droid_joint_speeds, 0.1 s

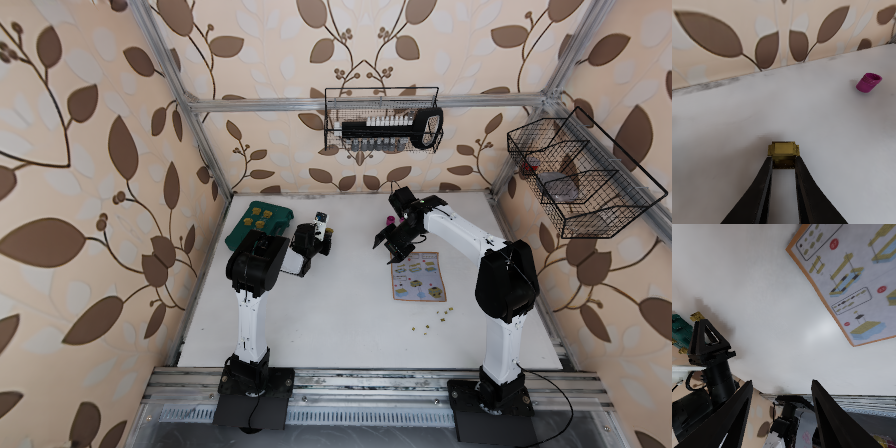R joints 28 116 99 -60 -22 73, 357 -38 132, 0 43 -90, -67 -67 -32, 61. L joints -15 122 52 41 6 3, 493 156 44, 82 -34 -46, -37 -93 1, 24. Camera -135 51 881, 63 7 -78, 7 -100 -4

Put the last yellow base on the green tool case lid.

[0.00, 0.00, 0.00, 0.00, 0.00, 0.00, 0.36, 0.25, -0.27, -0.19, -0.07, 0.06, 0.03, 1.00]
